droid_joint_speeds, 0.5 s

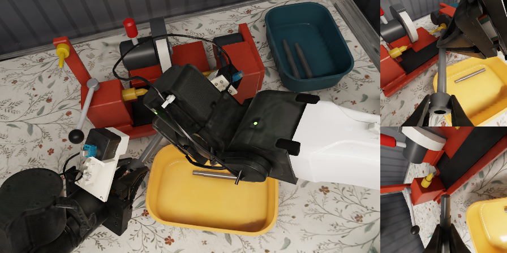R joints 48 91 70 -25 16 92, 321 -3 179, 64 33 -70, -50 -52 -69, 12. L joints -41 59 35 -6 2 1, 252 74 177, 62 -60 -51, -69 -72 0, 28. Camera 61 -12 625, 48 -4 -88, -22 -97 -8

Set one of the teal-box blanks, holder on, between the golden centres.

[0.00, 0.00, 0.00, 0.00, 0.00, 0.00, 1.00, -0.01, 0.01, -0.01, 0.01, -0.01, -0.09, 0.83]
